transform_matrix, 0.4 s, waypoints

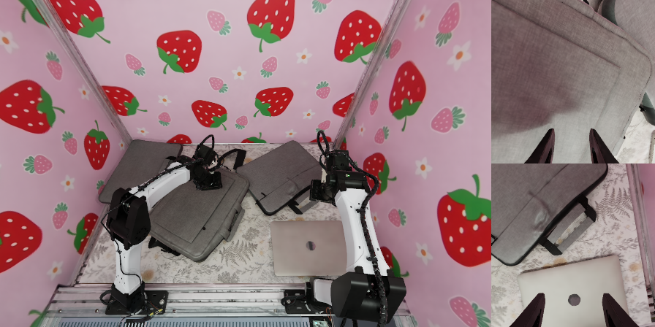R 298 -348 214, 39 -8 -92, -20 -98 0, 59. L 418 54 92, 23 -29 -93, -9 -96 28, 35. Camera -92 -88 879, 63 1 -78, 0 -100 -2
right matrix: 0.898 -0.202 0.390 0.298 -0.185 -0.979 -0.081 -0.348 0.399 0.000 -0.917 0.214; gripper: 0.059
left matrix: 0.969 -0.088 0.230 0.418 -0.017 -0.956 -0.291 0.054 0.246 0.278 -0.928 0.092; gripper: 0.035

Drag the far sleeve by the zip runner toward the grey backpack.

right gripper: 0.060
left matrix: 0.836 -0.441 0.327 0.419 -0.338 -0.883 -0.327 0.005 0.433 0.162 -0.887 0.114; gripper: 0.036
